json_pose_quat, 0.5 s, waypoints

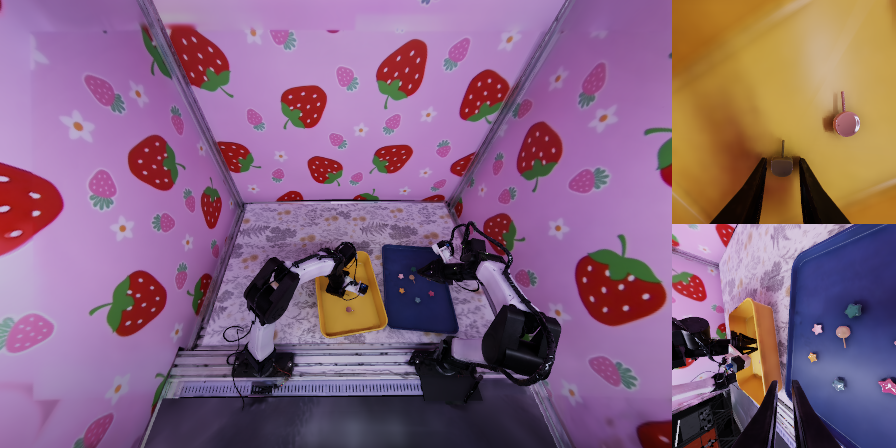R 266 -260 145, 31 67 -67, -1 -70 -71, 16. L 247 33 21, -9 -22 -97, -93 36 1, 33. Camera -105 60 889, 63 0 -78, -1 -100 0
{"right": {"position": [0.266, -0.260, 0.145], "rotation": [0.379, -0.912, 0.066, -0.143], "gripper": 0.016}, "left": {"position": [0.247, 0.033, 0.021], "rotation": [0.100, 0.562, -0.819, 0.064], "gripper": 0.033}}

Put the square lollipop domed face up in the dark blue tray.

{"right": {"rotation": [0.378, -0.912, 0.065, -0.143], "gripper": 0.015}, "left": {"position": [0.247, 0.032, 0.019], "rotation": [0.103, 0.563, -0.818, 0.060], "gripper": 0.022}}
